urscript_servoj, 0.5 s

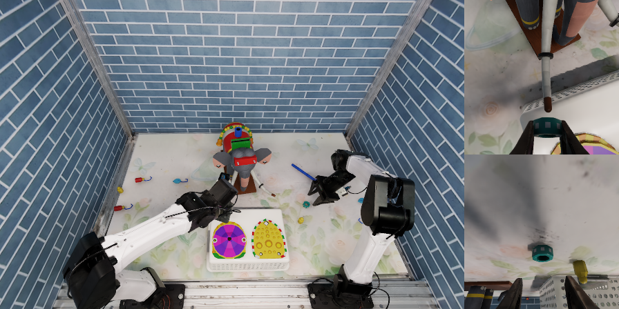R joints -8 113 80 -67 -24 70, 335 -284 54, -7 42 -90, -98 -18 0, 43. L joints -48 77 57 -39 -15 -25, 256 88 143, 53 -19 -83, -33 -94 0, 27. Camera -123 63 882, 64 -2 -77, -1 -100 1
servoj([-0.1322, 1.9669, 1.4046, -1.1619, -0.4207, 1.2131]) # right
rq_move(135) # right
servoj([-0.8320, 1.3455, 0.9952, -0.6754, -0.2625, -0.4277]) # left
rq_move(182) # left

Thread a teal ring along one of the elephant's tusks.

rq_move(137) # right
servoj([-0.8198, 1.3752, 0.9872, -0.6111, -0.2814, -0.4072]) # left
rq_move(197) # left
